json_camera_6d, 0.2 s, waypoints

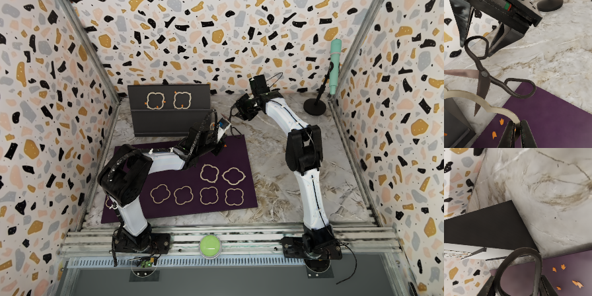R 61 -166 1066, -56 6 83, 54 78 31, 39. L 7 -49 991, 59 -32 74, 69 68 -26, 5. Camera 928, -2 -57 -82
{"right": {"position": [0.061, -0.166, 1.066], "rotation": [0.629, -0.617, 0.473, 0.540, 0.784, 0.305], "gripper": 0.039}, "left": {"position": [0.007, -0.049, 0.991], "rotation": [0.417, -0.664, -0.621, 0.691, 0.675, -0.259], "gripper": 0.005}}

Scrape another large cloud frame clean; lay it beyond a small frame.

{"right": {"position": [0.061, -0.166, 1.066], "rotation": [0.629, -0.618, 0.472, 0.540, 0.784, 0.307], "gripper": 0.000}, "left": {"position": [0.006, -0.051, 0.985], "rotation": [0.414, -0.658, -0.629, 0.687, 0.679, -0.258], "gripper": 0.000}}
